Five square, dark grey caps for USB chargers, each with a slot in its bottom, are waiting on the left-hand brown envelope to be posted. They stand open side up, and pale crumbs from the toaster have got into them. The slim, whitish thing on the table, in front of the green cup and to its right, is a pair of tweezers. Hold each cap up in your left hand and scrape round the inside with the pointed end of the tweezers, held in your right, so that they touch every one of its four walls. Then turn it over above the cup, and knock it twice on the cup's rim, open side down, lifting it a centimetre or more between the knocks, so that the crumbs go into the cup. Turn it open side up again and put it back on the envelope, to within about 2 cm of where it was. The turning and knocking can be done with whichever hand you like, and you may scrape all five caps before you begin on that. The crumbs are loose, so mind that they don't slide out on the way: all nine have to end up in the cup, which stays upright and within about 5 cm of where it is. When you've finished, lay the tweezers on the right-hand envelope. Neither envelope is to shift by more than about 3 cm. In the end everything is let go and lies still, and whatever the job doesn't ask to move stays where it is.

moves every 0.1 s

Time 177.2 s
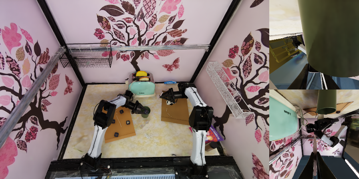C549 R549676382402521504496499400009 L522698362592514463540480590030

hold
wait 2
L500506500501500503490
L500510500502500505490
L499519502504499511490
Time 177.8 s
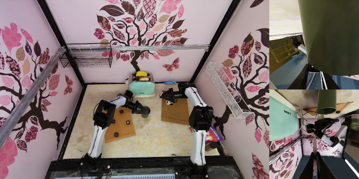C549 R549676382402521504496499400009 L522698362592515463540480589030

L497527505507498516490
L496531508508497518490
L494531509509497518490
L495524508507498514490
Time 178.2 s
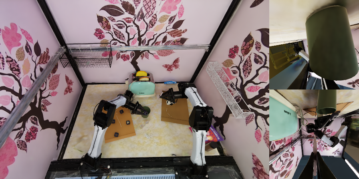C549 R549676382402521504496499400009 L521704363589529466541480589030

L497517506505498509490
L500502502500500500490
L502490498497501493490
L503481495494503487490
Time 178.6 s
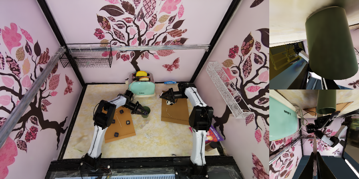C549 R549676382402521504496499400009 L522704363589529466541479589030

L503474494492503483490
L502479495493503486490
L502487498496502491490
L499506503501500502490
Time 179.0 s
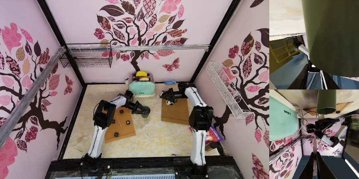C549 R549676382402521504496499400009 L522697361591516462540480589030

L498522507505498512490
L496532510508497517490
L494538512509496521490
L495530511508497516490
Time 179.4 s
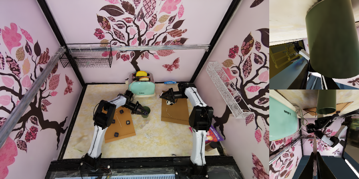C549 R549676382402521504496499400009 L522703362589528465541479589030

L496522508505497512490
L500503502500500500490
L503490498496501492490
L503482496494502488490
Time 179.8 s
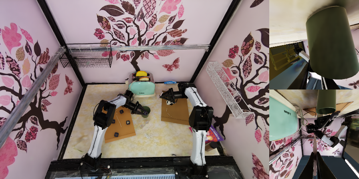C549 R549676382402521504496499400009 L522703362590528465541479589030

L504476495492503484490
L502482496494502488490
L501489498496502492490
L501495499497501496490
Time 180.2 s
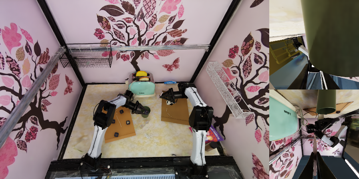C549 R549676382402521504496499400009 L522698361591517463540479589030

L501498500498500497490
hold
hold
hold
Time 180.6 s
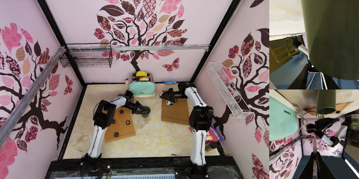C549 R549676382402521504496499400009 L523698361592515463540480589030

hold
hold
hold
L492496490507501497490
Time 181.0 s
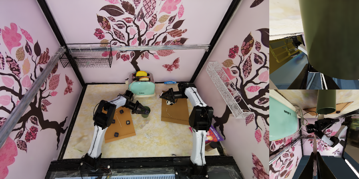C549 R549676382402521504496499400009 L523697361592514462540479589030

L485491480515503494490
L478485471520503492490
L475479466524504491490
L479483474519503492490
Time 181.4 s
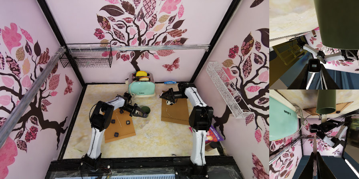C549 R549676382402521504496499400009 L518693352591514461542462582030

L486490487534504486490
L491499495549506480490
L494502498562508474490
L496500501572510470490
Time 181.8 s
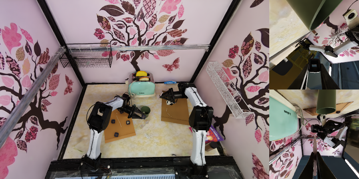C549 R549676382402521504496499400009 L516692349591514461537431562030

L496499502576510469490
L496499503578511468490
L497499503578511468490
L497499503579511467490
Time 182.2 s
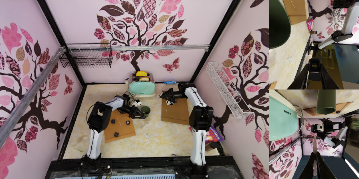C549 R549676382402521504496499400009 L516692349591514460509401487030

L497499504580511467490
L497499504580511467490
L497499504580511467490
L497499505580511467490
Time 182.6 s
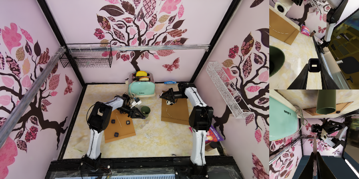C549 R549676382402521504496499400009 L516692348591514460476438425030

L487491498563504479490
L476483492545497490490
L466486485532491498490
L464491491527488503490
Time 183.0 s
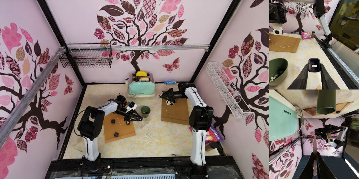C549 R549676382402521504496499400009 L510687343593516466470475408030

L470505495520489506490
L471521496515488508490
L471530495513488509490
L471531494512488509490
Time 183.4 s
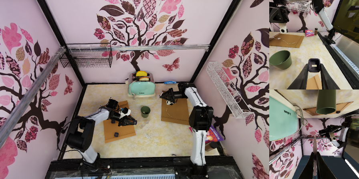C549 R549676382402521504496499400009 L500689337595523479481488403030

L473531496514488508490
L474534497515488508490
L476534498514488508490
L478537501515487508490
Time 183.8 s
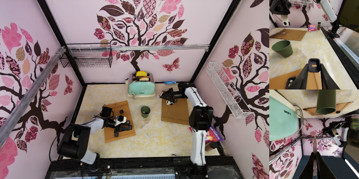C549 R549676382402521504496499400009 L491699330595530492493497400030

L480539504517486509490
L483535506515488508490
L487529512515488508490
L491523517516488507490
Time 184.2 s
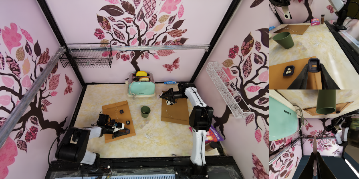C549 R549676382402521504496499400009 L487708327594534503501504400030

L493525513509490507490
L494524511502493506490
L495522511498495505490
L495520507497496505490
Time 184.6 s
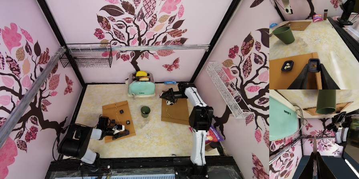C549 R549676382402521504496499400009 L486715328592538508506506400030

L496515507499496504490
L496513506499497504490
L496514505498497504490
L496516503496497505490
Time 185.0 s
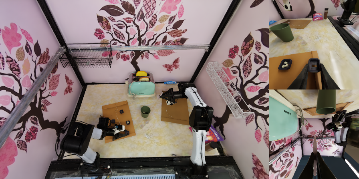C549 R549676382402521504496499400009 L486717328592538507507503400030

L496517502496497505490
L496517502496497505490
L495515503497497504490
L496512504499497504490
